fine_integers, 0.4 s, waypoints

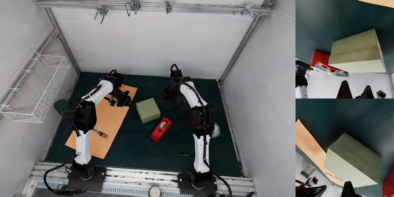R 450 -93 130, 6 55 -83, -58 -66 -48, 0. L 386 96 128, -12 -59 -80, 99 -11 -7, 0. Camera -130 -40 977, 57 4 -82, 7 -100 0
45041,-9262,13009,-24331,8020,1591,0,38576,9633,12793,19675,18078,-7219,0

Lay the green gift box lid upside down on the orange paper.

45042,-9262,13009,-24331,8020,1590,0,37455,9281,12941,19492,18547,-8113,0
